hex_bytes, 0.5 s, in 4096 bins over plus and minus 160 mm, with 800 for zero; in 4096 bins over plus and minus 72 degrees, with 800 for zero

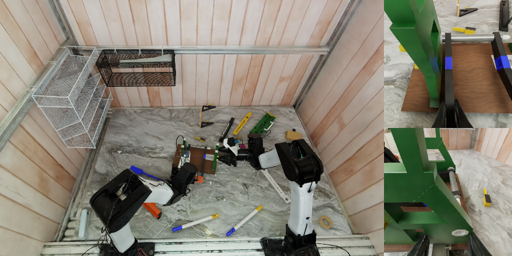R 131 850 529, -95 26 19, 20 0 98, 48. L -25 847 461, 11 55 83, 99 2 -14, 10. Camera 887, 0 78 63, 100 0 0

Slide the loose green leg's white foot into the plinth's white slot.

800800800800800800D137F97C37F47EC7F67FDFFF
